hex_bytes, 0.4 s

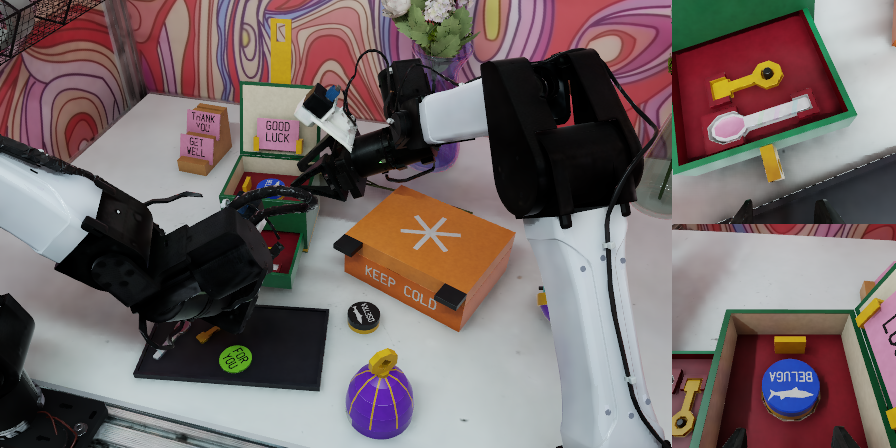R -47 463 669, -89 43 14, 15 -1 99, 44. L -121 517 495, 22 69 69, 90 12 -41, 29. Camera 566, 0 64 77, 100 0 0

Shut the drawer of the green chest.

80080080080080080083C7BC80D86E8D988F6DEAD6
